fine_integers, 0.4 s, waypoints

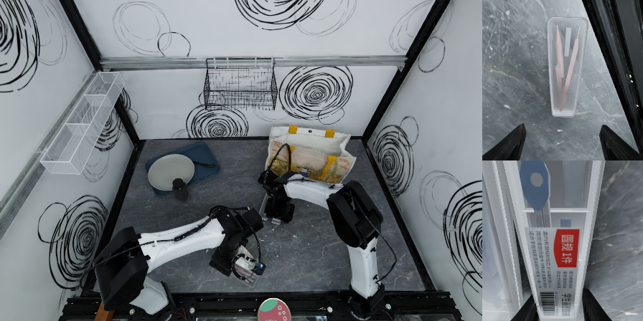R 301 -83 13, -3 1 -100, -33 -94 0, 41. L 131 96 86, 0 1 -100, -86 50 1, 76. Camera -129 60 892, 64 -1 -77, -2 -100 0
30097,-8310,1317,-30923,5280,419,4064,13139,9566,8610,-15623,27214,169,7634

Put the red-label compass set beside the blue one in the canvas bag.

30479,-8338,1687,-31038,5152,299,0,13144,9568,8611,-15625,27209,170,7684
